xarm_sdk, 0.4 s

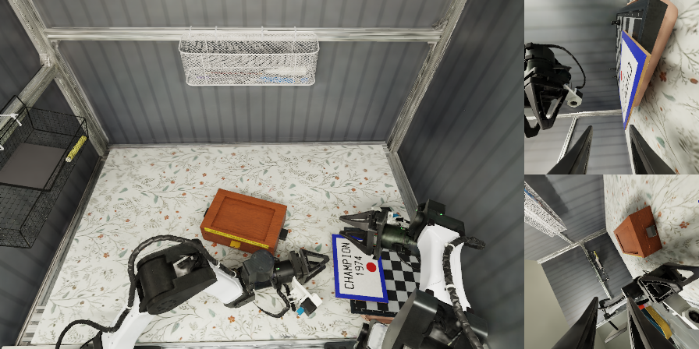R 245 -255 232, 46 84 -29, -48 -4 -88, 40. L 208 -213 102, 23 -97 -4, 2 4 -100, 50. Camera -122 -49 882, 63 -1 -77, -2 -100 0
right.set_servo_cartesian([245.2, -254.7, 232.4, -108.0, 22.8, -35.6])
right.set_gripper_position(354)
left.set_servo_cartesian([207.5, -212.7, 101.8, -92.1, 2.0, -167.0])
left.set_gripper_position(441)

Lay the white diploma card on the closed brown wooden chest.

right.set_servo_cartesian([245.3, -254.7, 232.4, -108.0, 22.9, -35.6])
right.set_gripper_position(356)
left.set_servo_cartesian([205.9, -215.4, 81.3, -91.9, 0.1, -166.2])
left.set_gripper_position(397)
